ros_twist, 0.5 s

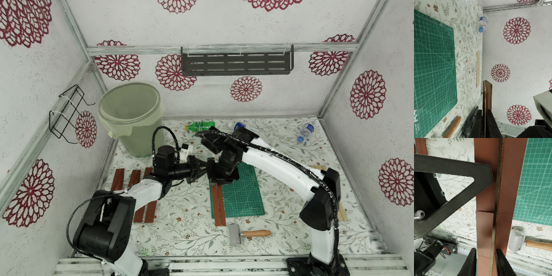R 259 23 194, 0 26 -96, 1 -96 -26, 23. L 339 41 175, 25 -93 -25, 0 -26 97, 4. Camera -104 68 878, 64 -3 -77, -7 -100 -2

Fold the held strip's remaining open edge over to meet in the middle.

right_twist: {linear: {x: -0.001, y: 0.002, z: -0.013}, angular: {x: 0.00, y: 0.00, z: 0.00}}
right_gripper: {position: 0.022}
left_twist: {linear: {x: 0.001, y: 0.003, z: 0.001}, angular: {x: 0.00, y: 0.00, z: 0.01}}
left_gripper: {position: 0.000}
